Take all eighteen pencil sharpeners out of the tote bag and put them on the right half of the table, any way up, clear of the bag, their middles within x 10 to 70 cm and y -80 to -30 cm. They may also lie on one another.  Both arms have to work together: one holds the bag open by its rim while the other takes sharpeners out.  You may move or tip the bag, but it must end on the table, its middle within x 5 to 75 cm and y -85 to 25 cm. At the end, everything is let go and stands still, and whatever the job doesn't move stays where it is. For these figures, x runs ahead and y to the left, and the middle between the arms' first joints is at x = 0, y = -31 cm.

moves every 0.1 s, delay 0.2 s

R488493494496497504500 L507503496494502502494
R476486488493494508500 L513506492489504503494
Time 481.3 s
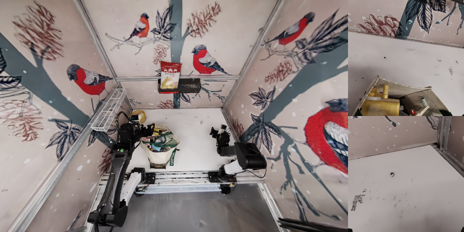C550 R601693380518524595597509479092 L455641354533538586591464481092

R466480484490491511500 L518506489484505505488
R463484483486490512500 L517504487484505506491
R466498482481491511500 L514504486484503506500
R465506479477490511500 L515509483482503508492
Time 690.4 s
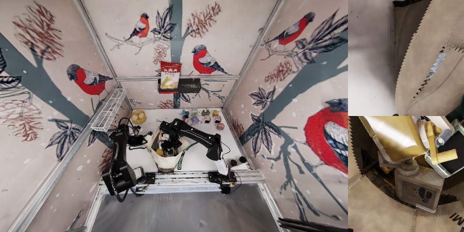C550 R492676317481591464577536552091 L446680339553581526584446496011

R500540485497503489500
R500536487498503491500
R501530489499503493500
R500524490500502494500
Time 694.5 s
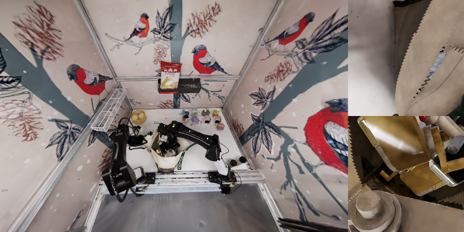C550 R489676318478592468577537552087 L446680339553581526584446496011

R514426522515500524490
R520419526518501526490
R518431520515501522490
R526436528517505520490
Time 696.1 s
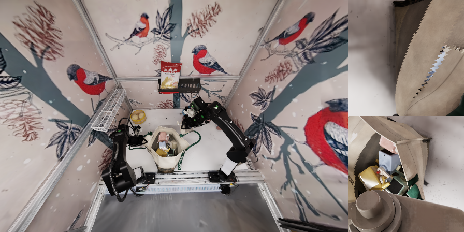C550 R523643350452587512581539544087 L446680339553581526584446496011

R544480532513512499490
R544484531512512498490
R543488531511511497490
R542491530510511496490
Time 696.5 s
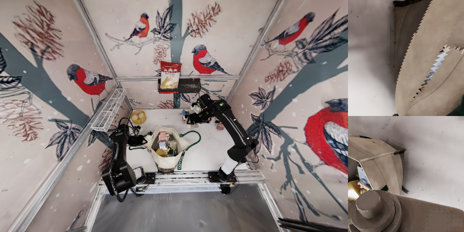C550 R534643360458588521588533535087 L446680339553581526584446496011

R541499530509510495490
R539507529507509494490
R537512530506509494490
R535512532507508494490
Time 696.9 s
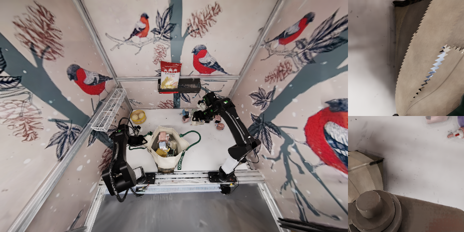C550 R545646367466590526593527526087 L446680339553581526584446496011

R533515533507507494490
R531518533506506494490
R531520533505506494490
R532520534505506494490
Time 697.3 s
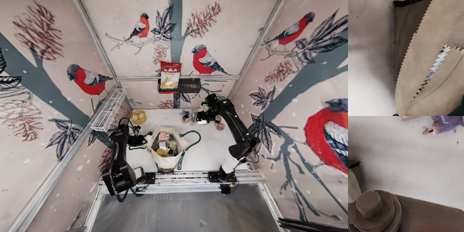C550 R555655373475593526596521518087 L446680339553581526584446496011

R533519534504505494490
R534519533504505494490
R534520532503505494490
R534521531503504494490
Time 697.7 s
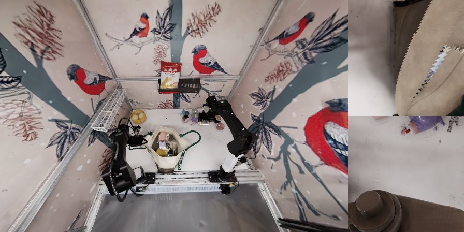C550 R562665380482596522598516512087 L446680339553581526584446496011

R534521530502504494490
R535522530502504494490
R535522529502503494490
R536521529502503494490
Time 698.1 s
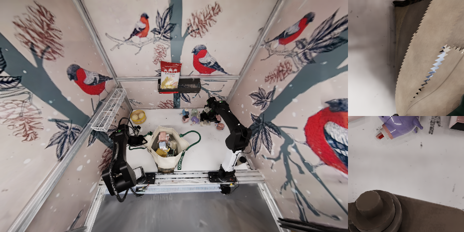C550 R570676386488598517599511508087 L446680339553581526584446496011

R536520530501503494490
R536518531501503494490
R535517531502502494490
R535517528502502495490
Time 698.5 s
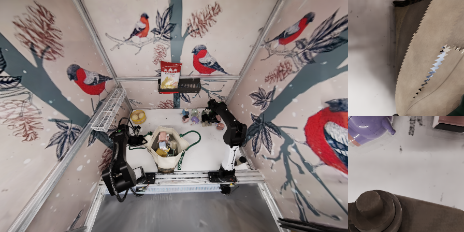C550 R578688392493599510600507504087 L446680339553581526584446496011

R535517527501501495490
R531519524502501495490
R526518520503501496490
R521515514504501497490
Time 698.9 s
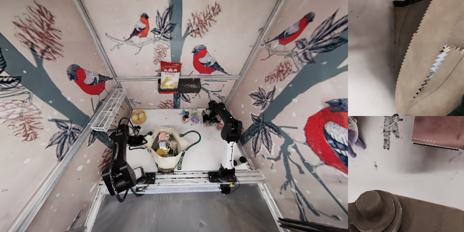C550 R585699399496600505600504503087 L446680339553581526584446496011

R518513512504501497490
R518512511504501497490
R518508510504501497490
R517505509504501498490
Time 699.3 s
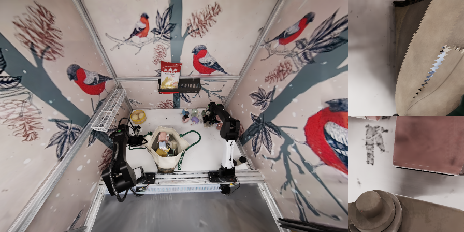C550 R587706401498600505600502503087 L446680339553581526584446496011

R516503508504501498490
R515504508504501498490
R515505507503502498490
R515505506503502498490
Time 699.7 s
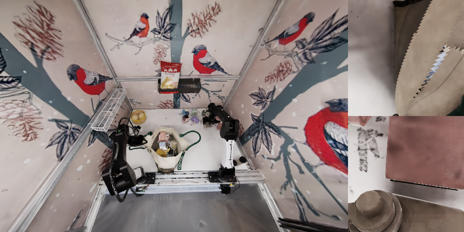C550 R588709402498600505600502503087 L446680339553581526584446496011

R515506506503502498490
R515506505502502498490
R515506505502502498490
R515506505502502498490
R515506505502502498490
R515506505502502498490
R515506505502502498490
R515506505502502498490
R515506505502502498490
R515506505502502498490
R507497502501501499514
R499489500500500500505
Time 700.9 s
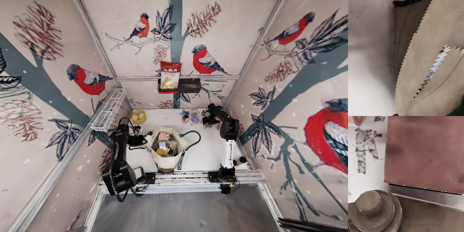C550 R588710402498600505600502504087 L446680339553581526584446496011

R500488500500500500505
R504487502
R505473503
R506461502
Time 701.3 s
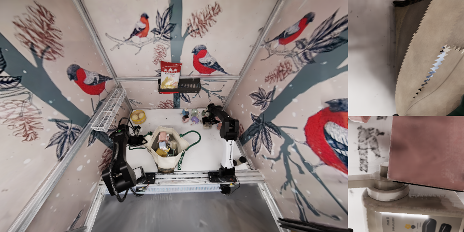C550 R587710402498600505600502504090 L446680339553581526584446496011

R498443495503504500500
R489434486504506501500
R474433472505510503500
R464427467510512504500
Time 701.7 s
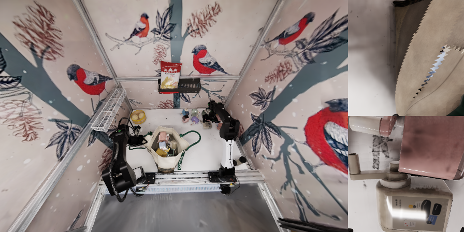C550 R586701403498600506600502504091 L446680339553581526584446496011

R459426465513514506500
R458431465513515508500
R459439468511516510500
R460444468510516511500
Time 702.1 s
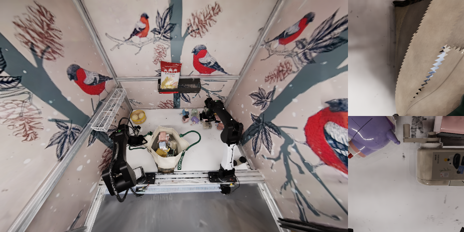C550 R571683393495599513600505498091 L446680339553581526584446496011

R460445468508515512500
R460443467508514513500
R459442467507513515500
R458439468508513516500
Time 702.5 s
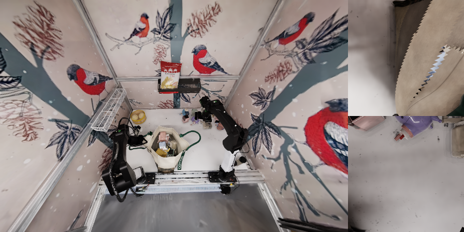C550 R555668382488597521598515490091 L446680339553581526584446496011

R463446471506511515500
R469454473504510514500
R475463477503509512500
R476469478501508511500
